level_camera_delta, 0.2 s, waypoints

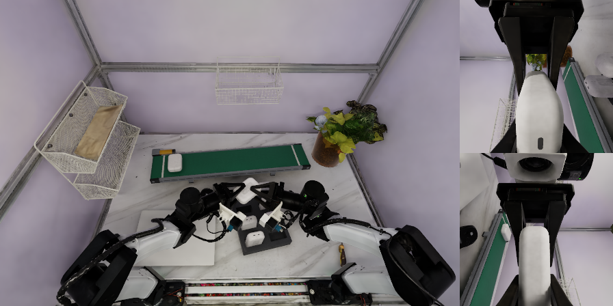R 88 658 379, -96 1 28, -1 -100 1, 27. L 46 659 389, 88 2 47, -1 100 -2, 27. Camera 887, 1 77 64, 100 -1 0

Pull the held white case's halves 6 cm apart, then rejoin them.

R498501502499502500484 L511498480501512500485
